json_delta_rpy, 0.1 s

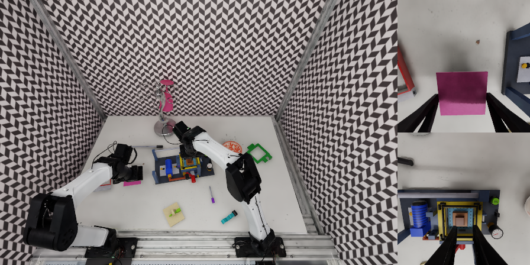R 382 -17 103, 28 5 -96, 17 -98 0, 29. L 285 270 60, 27 3 -96, 15 -99 1, 82. Camera -107 -60 880, 63 0 -77, 0 -100 -1

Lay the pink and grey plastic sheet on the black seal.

{"right": {"position": {"x": 7.7, "y": -12.9, "z": 2.9}, "rotation": {"roll": -0.3, "pitch": 0.0, "yaw": 0.9}}, "left": {"position": {"x": 5.8, "y": -5.6, "z": 11.1}, "grip": 0.83}}
